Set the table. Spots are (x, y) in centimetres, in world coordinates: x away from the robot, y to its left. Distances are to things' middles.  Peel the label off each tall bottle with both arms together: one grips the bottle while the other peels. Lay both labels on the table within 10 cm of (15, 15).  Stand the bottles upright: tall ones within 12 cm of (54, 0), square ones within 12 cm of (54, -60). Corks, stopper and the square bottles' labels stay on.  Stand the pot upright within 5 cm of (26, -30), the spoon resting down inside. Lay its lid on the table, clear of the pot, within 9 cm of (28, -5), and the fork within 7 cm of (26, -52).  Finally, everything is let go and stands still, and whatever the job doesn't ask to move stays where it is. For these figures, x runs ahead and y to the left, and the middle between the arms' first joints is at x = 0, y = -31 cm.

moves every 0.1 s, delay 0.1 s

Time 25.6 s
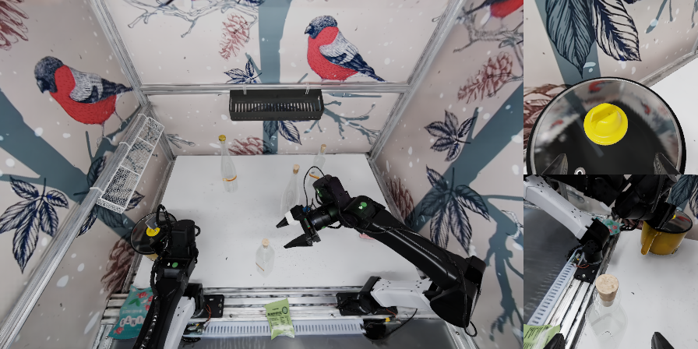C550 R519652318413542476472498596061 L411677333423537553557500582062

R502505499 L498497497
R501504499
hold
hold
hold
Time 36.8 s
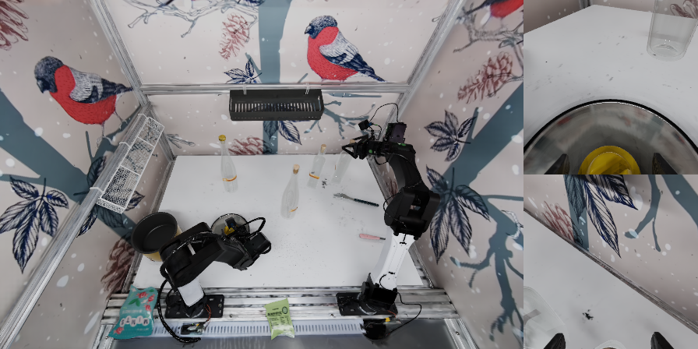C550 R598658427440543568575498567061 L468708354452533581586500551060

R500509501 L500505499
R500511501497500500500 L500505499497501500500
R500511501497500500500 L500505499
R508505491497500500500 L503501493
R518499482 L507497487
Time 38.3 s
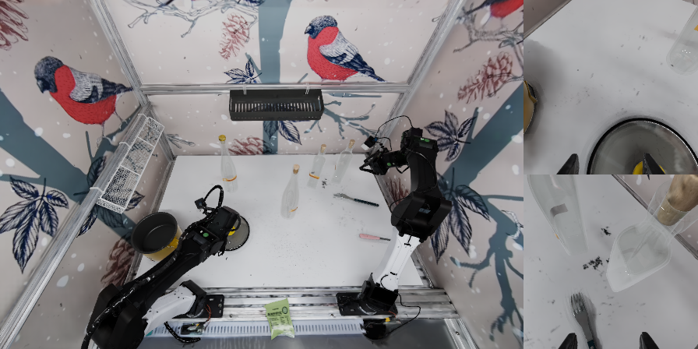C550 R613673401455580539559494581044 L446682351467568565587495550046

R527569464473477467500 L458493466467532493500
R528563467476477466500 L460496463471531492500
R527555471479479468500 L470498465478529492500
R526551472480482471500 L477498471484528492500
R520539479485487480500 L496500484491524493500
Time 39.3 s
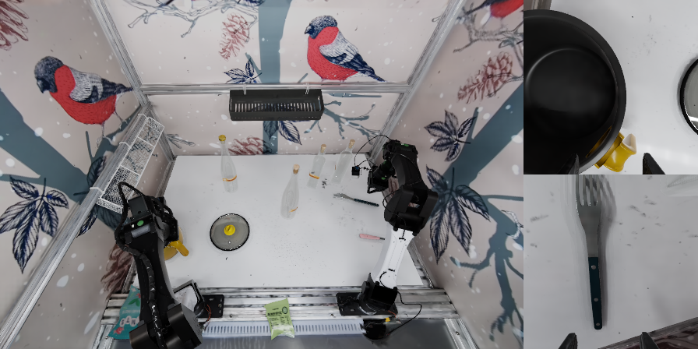C550 R625695393493599509530493595044 L421680334489592538597502523046

R499514488492498500500 L504495506503502498500
R498512490493499500500 L502497504
R498507493496499500500 L501498503
R498502496 L499499502
R499501498
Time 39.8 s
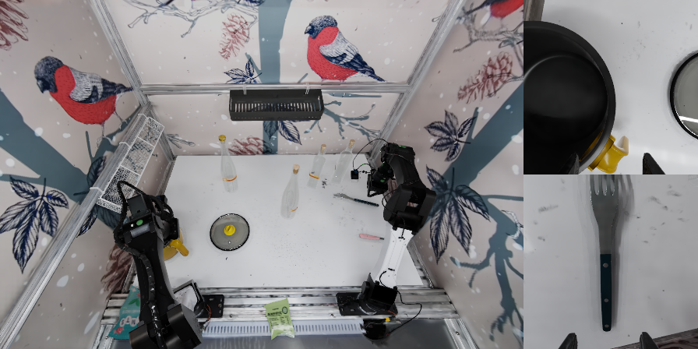C550 R625698391494600503528499596044 L422678335492591541598499520046

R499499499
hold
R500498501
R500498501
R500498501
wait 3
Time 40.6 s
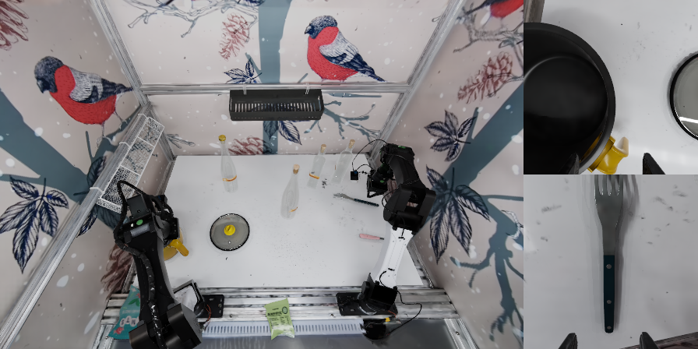C550 R625699390494600502528500596044 L422678336492591541598499520046

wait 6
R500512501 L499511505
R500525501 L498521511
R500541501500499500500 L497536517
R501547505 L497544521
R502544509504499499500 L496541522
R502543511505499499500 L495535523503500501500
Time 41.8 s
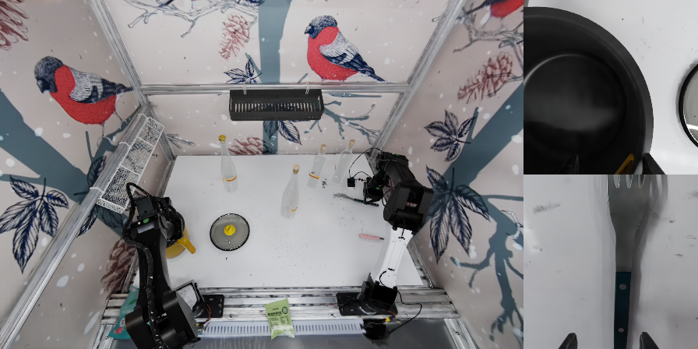C550 R624712388493600498527503596044 L422689342493591541598498520046

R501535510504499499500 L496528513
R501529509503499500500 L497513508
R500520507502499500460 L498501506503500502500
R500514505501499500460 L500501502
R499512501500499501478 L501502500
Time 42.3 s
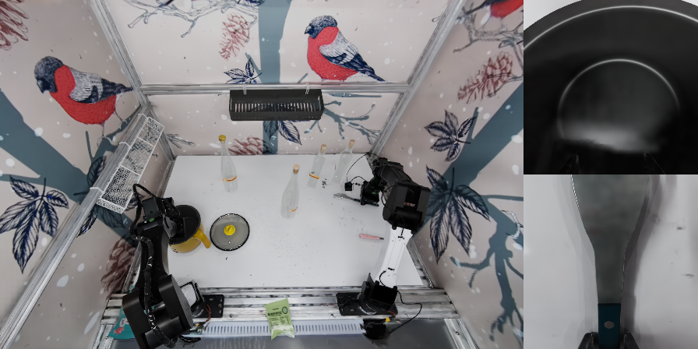C550 R625719390494600503527499596012 L420696345492591541598499521046

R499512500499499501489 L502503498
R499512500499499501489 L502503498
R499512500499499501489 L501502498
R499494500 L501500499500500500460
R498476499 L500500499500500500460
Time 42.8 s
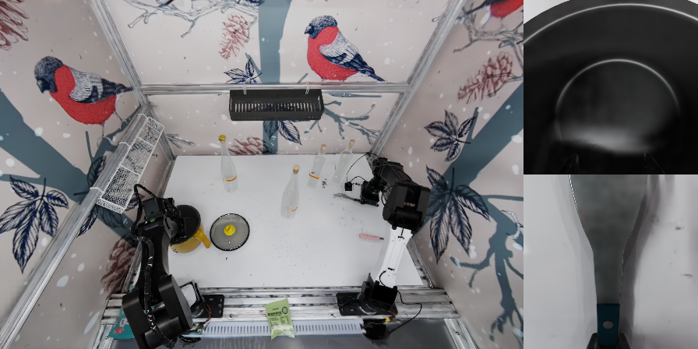C550 R625719390494600503527499596012 L421696345493591541598499520025

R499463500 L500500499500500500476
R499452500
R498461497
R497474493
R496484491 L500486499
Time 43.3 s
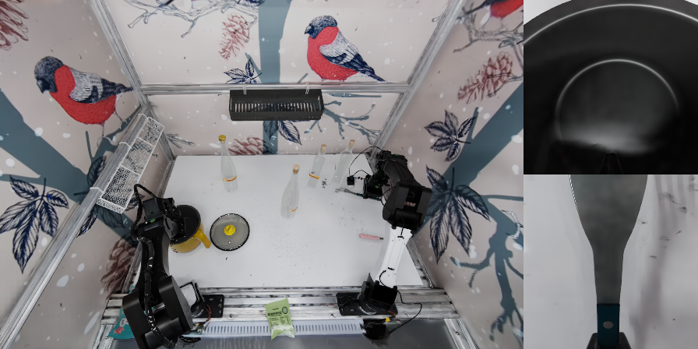C550 R625710392494600502526499596012 L421696345493591542598499520000

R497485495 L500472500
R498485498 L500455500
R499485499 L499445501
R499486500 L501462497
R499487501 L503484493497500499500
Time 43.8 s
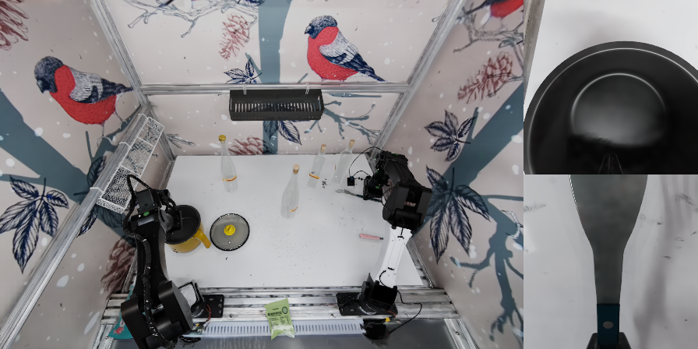C550 R625709390493600500526502596012 L419683347491589544598500521000

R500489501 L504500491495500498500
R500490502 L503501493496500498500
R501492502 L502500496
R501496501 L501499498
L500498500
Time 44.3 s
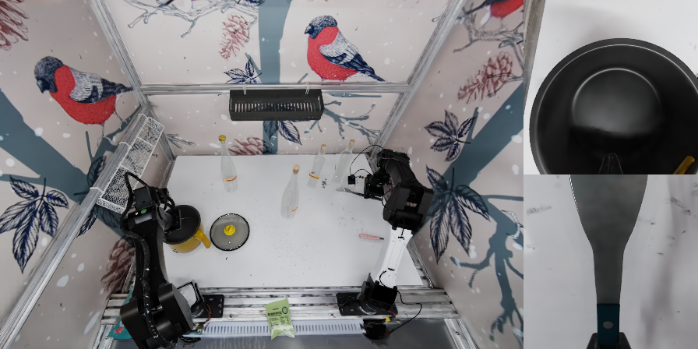C550 R625706391494600502526500596012 L420682345492591541598499521000

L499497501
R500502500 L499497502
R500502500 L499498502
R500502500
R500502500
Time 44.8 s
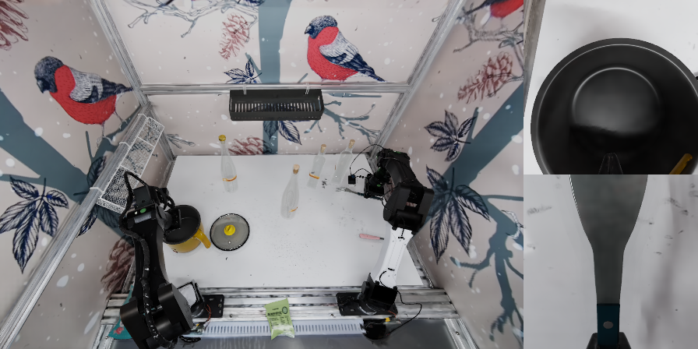C550 R625706391494600502526500596012 L420681345492591541598499521000

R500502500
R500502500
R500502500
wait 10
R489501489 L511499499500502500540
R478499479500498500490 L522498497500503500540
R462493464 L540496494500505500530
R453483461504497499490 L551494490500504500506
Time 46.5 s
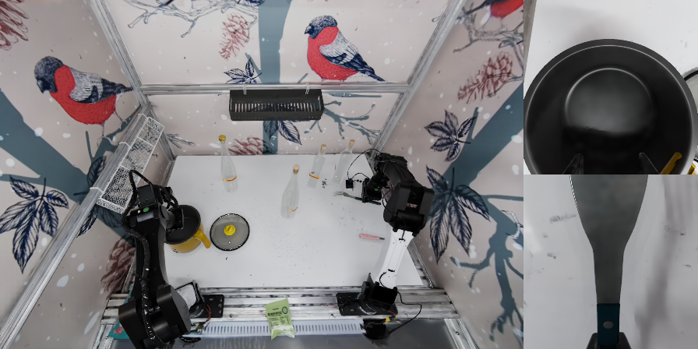C550 R618709382492600497523505597012 L427680346494591542599499515042

R449480460506498498490 L549496488499502500500
R448483460506500498490 L540501486498499500500
R449492458504502499490 L519505488497494500500
R449499456503503499490 L504506491497493501500
R451505457503504499490 L496506493498493501500
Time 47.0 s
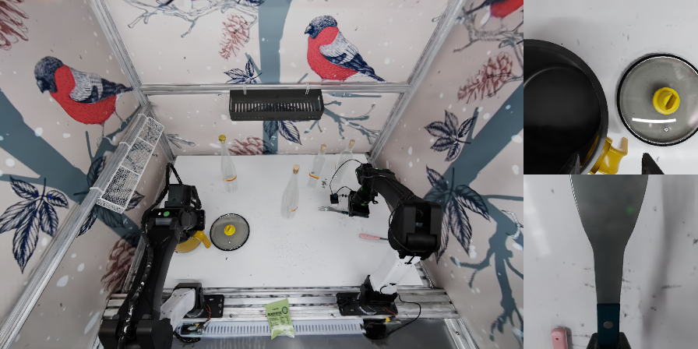C550 R595704361493600499516502599012 L444677344499590544600498506044

R451509458503504499490 L494505494498495501500
R462515470503505499490 L496505495498496501500
R473520480503506499490 L497505495498497501500
R488525495503507499490 L497505496
R497528504504507499490 L498504496
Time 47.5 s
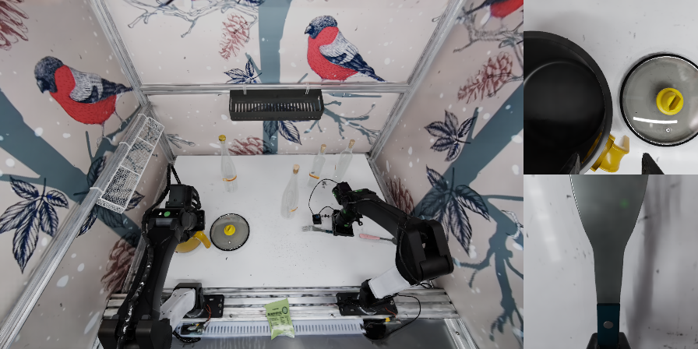C550 R579709345494600498514503599012 L443677344497590542599499510044

R500523510504505499490 L499503497
R501519510504504499490
R501513509502503499490
R502508506502502499490
R502505505
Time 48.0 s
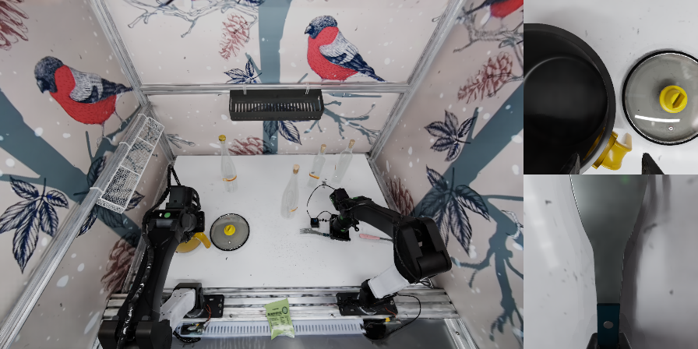C550 R578716346493600502517500598012 L443678343496591542599500511044

R502504503
R503504502
R503504501
R503504501
R503503500
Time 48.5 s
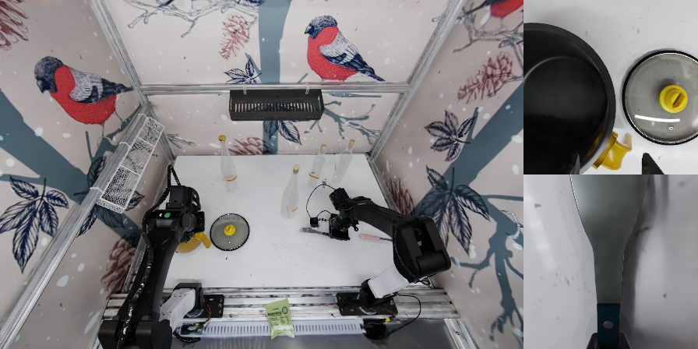C550 R578717347493600503518499598012 L443678343496591542599500511044

R502502500
hold
hold
hold
hold
R500500500499500500533
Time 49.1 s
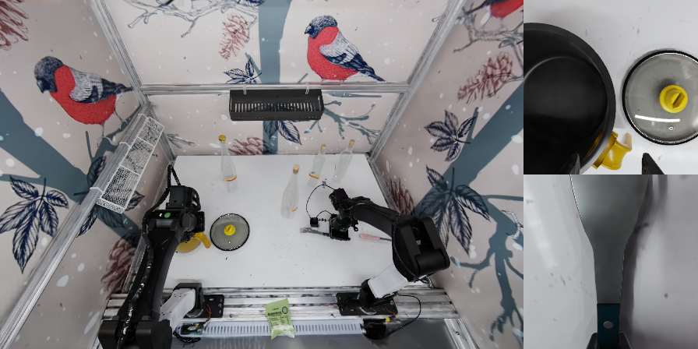C550 R579717347494600502519499598012 L443678343496591542599500511044

R500500500500500500533
R500499500500500500524
hold
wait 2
R501483500
R502467500
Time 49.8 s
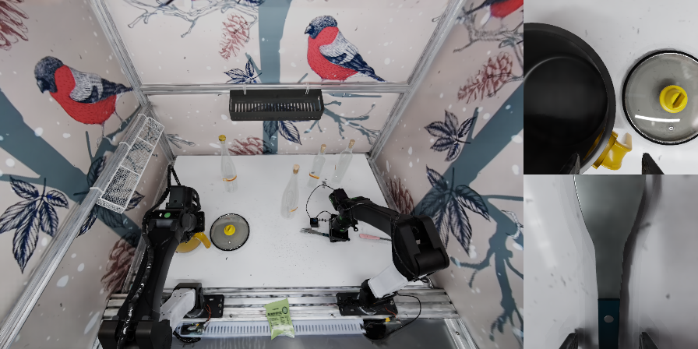C550 R579717346494600501519500598043 L443678343496591542599500511044

R502450501
R503440502
R504457498
R504477492
R503493490496499499500
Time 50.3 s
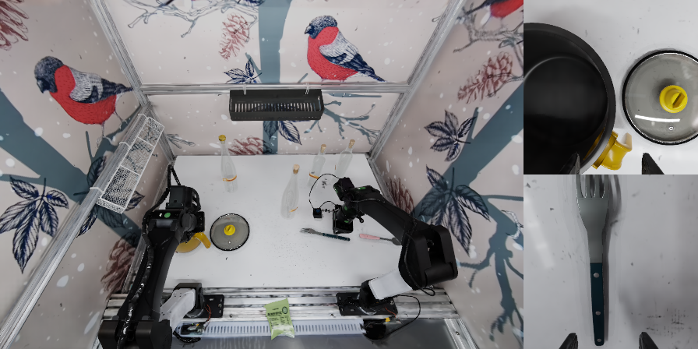C550 R579702348494600504520497598043 L443678343496591542599500511044

R502496494
R501495498
R501496500
R500495501
R500495503
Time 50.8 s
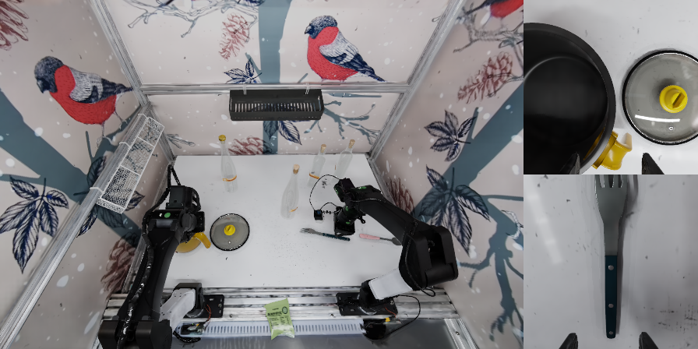C550 R580702346495600501520501598043 L443678343496591542599500511044

R500496503
R500497502
hold
hold
hold
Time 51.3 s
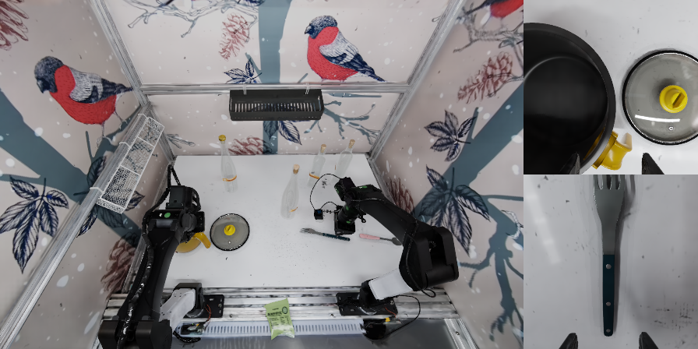C550 R580700346494600502519499598043 L443678343496591542599500511044

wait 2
L499510506
L499521511
L498533518
L498538524
L497534527504500500500
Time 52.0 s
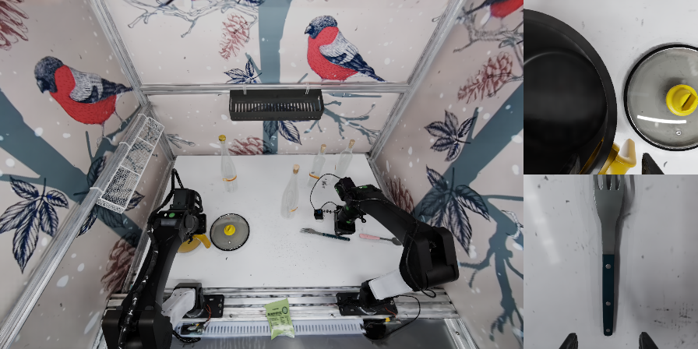C550 R580700346494600502519499598043 L442689344496593537599500511044

L497529528506500500500
L498514523507500500500
L499503518506501500500
L500495513506501500500
L500496509504501500500
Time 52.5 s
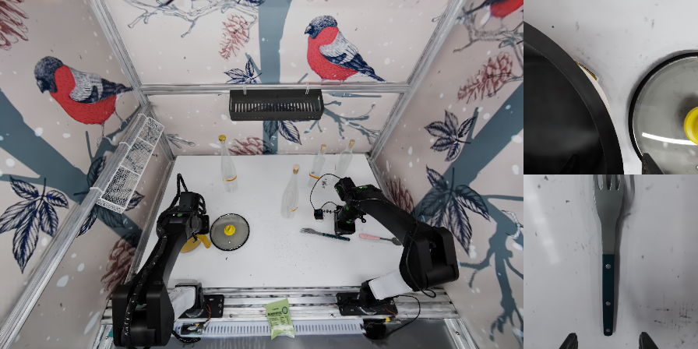C550 R580700346494600502519499598043 L442697350495592540599500512044

L500497506
L500498504
L500499503
L499499502
L499499501500500500460
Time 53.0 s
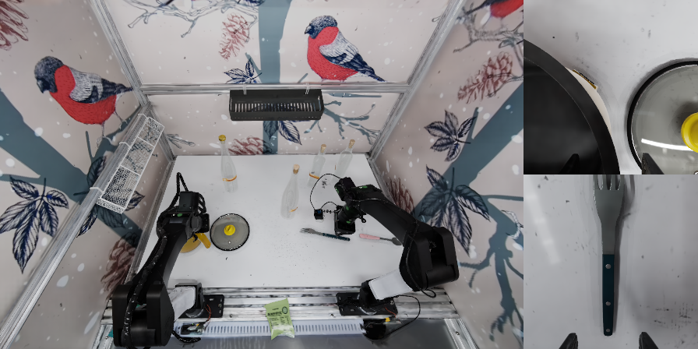C550 R580700346494600502519499598043 L442696351495591542599500511044

L500499500500500500460
L500499500500500500477
L502502497498499499493
L502502497498499499493
L502502497498500499493
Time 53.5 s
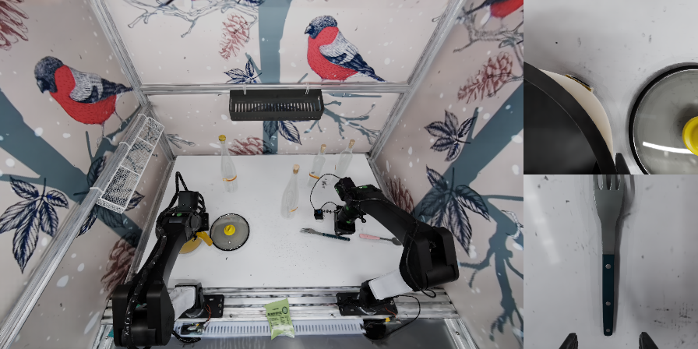C550 R580700346494600502519499598043 L441696352495590543599500511008

L501488497
L501474497
L500457498
L498441504503499501493
L495448510507499503493
L494463511508499505493
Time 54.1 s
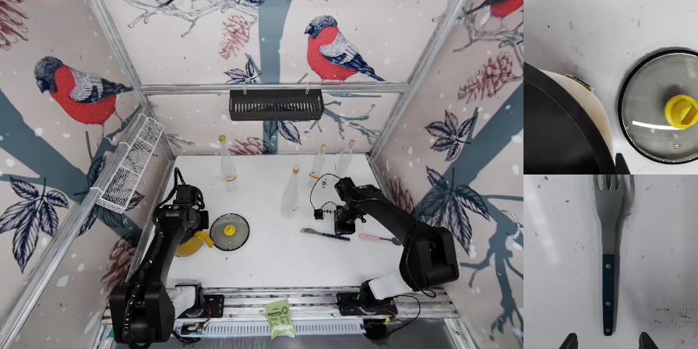C550 R580700346494600502519499598043 L444686349500593536599496511008

L493480508507499505493
L493485505505499505493
L492484509507499505493
L493482512509499505493
L493482512509499505493
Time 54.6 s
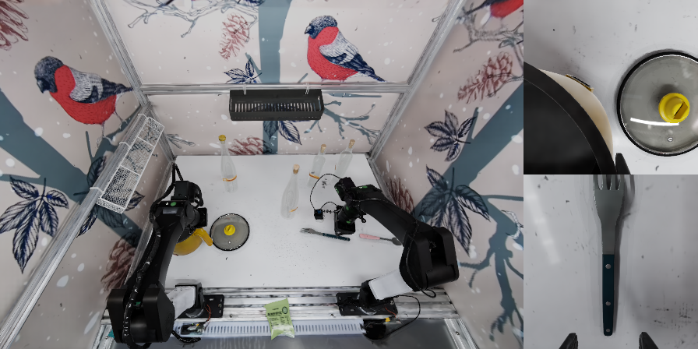C550 R580700347494600502519499598043 L443685348500594535599496511008

L493483512508499505493
L494486510508499504493
L496490507506500502493
L498495503503500501493
hold
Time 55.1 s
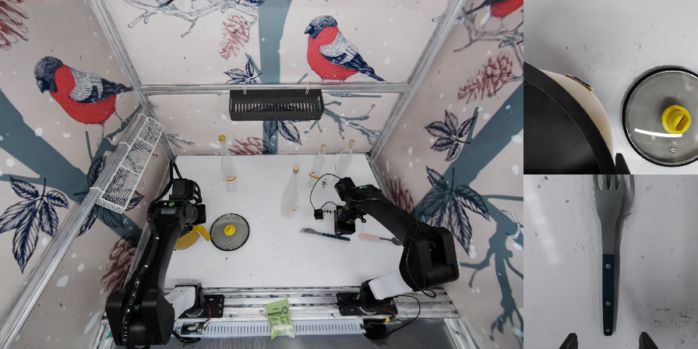C550 R580700347494600502519499598043 L442681351496591541599499512008

hold
hold
L515498499500503500493
L531496497500504500493
L551493493500506500493
L562491490499504498493
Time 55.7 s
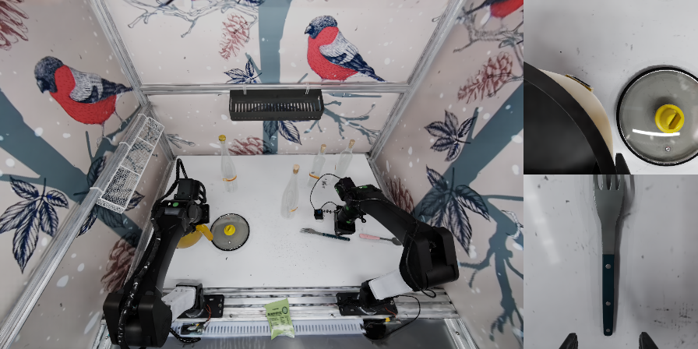C550 R580700347494600502519499598043 L450680351498590543600500504008

L564493486498502498493
L561496485497498500493
L557502485495496502493
L555504485495495503493
L553505485496494503493
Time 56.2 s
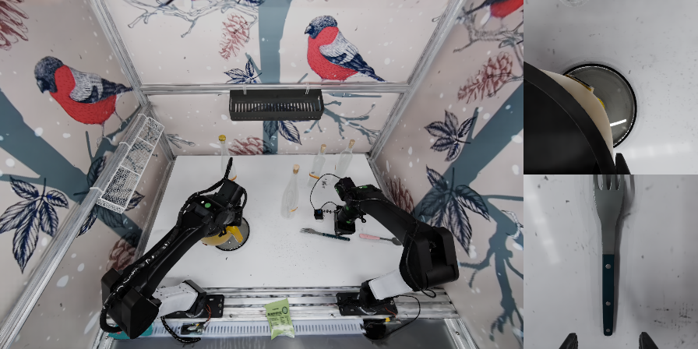C550 R580700347494600502519499598043 L482675347507590544599497491008

L553506485497494504493
L553509486497494505493
L552512488497494506493
L551516492497494506493
L549519495497495507493
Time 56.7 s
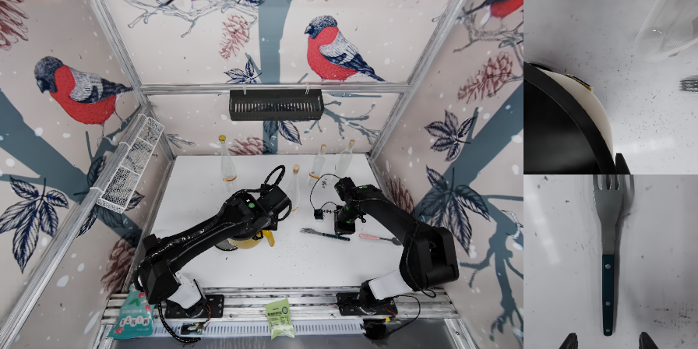C550 R580700347494600502519499598043 L512675344511590543599494488008

L548523498498495507493
L547527500498496508493
L536533500498496509493
L525537500498496509493
L504541498498496509493
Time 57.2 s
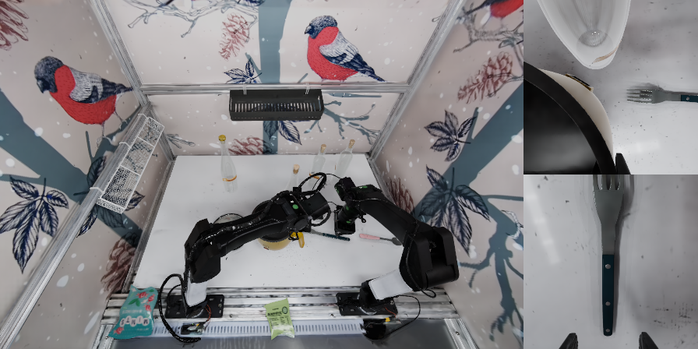C550 R580700347494600502519499598043 L536681345512590543599493488008

L491542498499496509493
L485536497499497509493
L483533496499497509493
L483525496499498509493
L483520496499498509493
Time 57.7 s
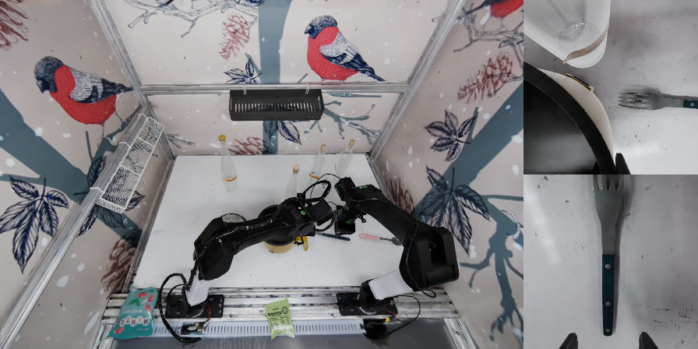C550 R580700347494600502519499598043 L540690346511590543599493489008

L482518495498498510493
L481517495498498510493
L481517494498498510493
L481518494498498510493
L482516494498498510493
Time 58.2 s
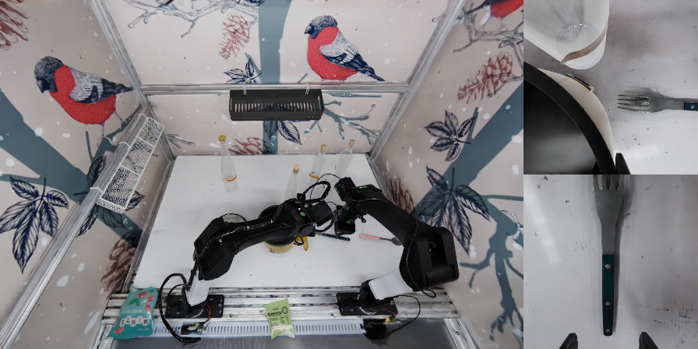C550 R580700347494600502519499598044 L539692346510589544599494489008

L485512495498498508493
L490507496498499506493
L495504497499500503493
L497502498
L499502499
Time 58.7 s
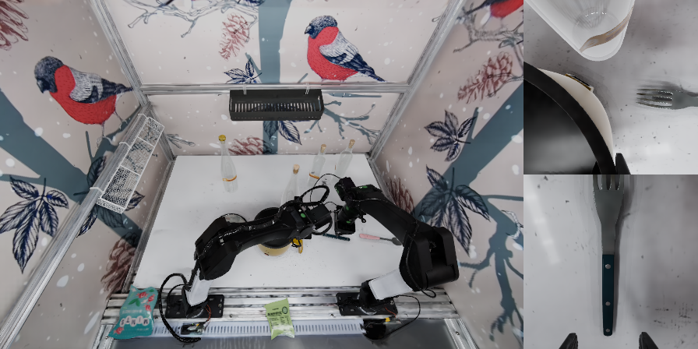C550 R580700347494600502519499598044 L535695345503591542600500491008

hold
hold
hold
hold
L501499500500500500538
L501499500500500500538
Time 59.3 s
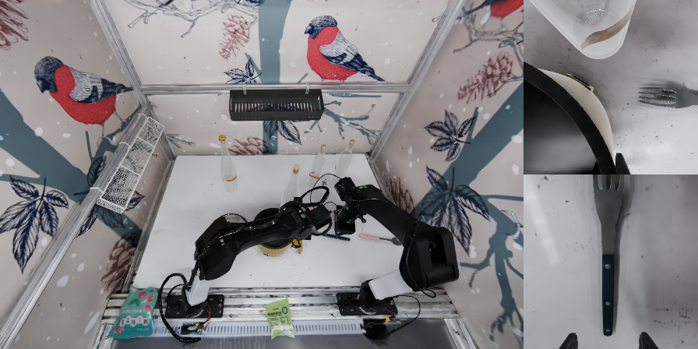C550 R580700347494600502519499598044 L535695345502590543600502491019

L502500499499500499526
L504501495496501498500
L505502495496501498500
L504502495496501498500
L504502495496501498500
